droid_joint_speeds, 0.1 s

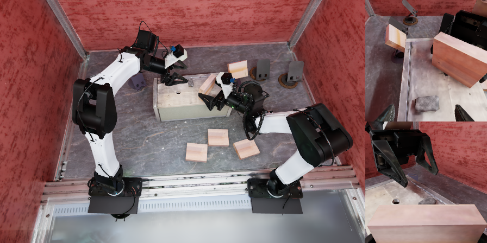R joints 25 94 32 58 -29 -1, 353 -51 180, 59 81 -8, 81 -59 0, 86. L joints -16 112 93 -38 57 53, 404 42 203, 5 -88 -46, -100 -6 -1, 65. Camera -138 35 845, 46 2 -89, 1 -100 -1

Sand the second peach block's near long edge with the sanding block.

[0.00, 0.01, 0.00, 0.01, 0.00, 0.00, 0.52, -0.06, 0.07, 0.01, 0.10, -0.06, 0.01, 0.33]
